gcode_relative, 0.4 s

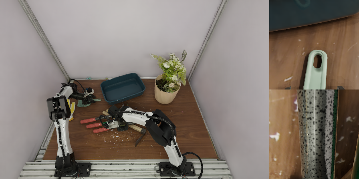R 259 32 23, 15 11 -98, 97 17 17, 38. L 503 281 18, 15 -80 -58, -98 -18 0, 46. Camera -127 -70 883, 65 1 -76, 0 -100 -1

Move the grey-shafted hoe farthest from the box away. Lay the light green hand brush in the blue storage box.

T1 G91 G1 X0.3 Y-0.1 Z0.6 A0.0 B0.0 C0.0 S0.0
T2 G91 G1 X0.2 Y0.0 Z-0.8 A0.0 B0.0 C0.0 S0.9
